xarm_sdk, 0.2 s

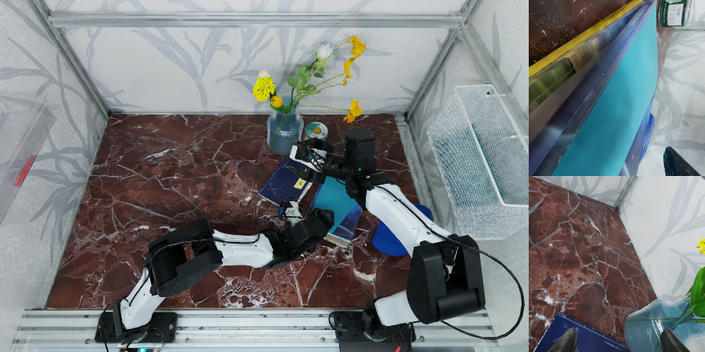R 388 -103 237, 49 80 -34, 81 -29 51, 58. L 272 -197 68, 61 -60 -52, 35 -39 85, 68. Camera -92 -20 921, 52 0 -85, 0 -100 0
right.set_servo_cartesian([388.5, -102.8, 237.1, 123.5, -52.6, 120.7])
right.set_gripper_position(529)
left.set_servo_cartesian([272.3, -197.0, 68.3, 121.3, -1.3, 44.3])
left.set_gripper_position(626)

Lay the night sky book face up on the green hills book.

right.set_servo_cartesian([389.0, -102.7, 236.3, 123.7, -52.5, 120.5])
right.set_gripper_position(538)
left.set_servo_cartesian([240.3, -167.5, 65.7, 131.3, -8.0, 41.4])
left.set_gripper_position(633)
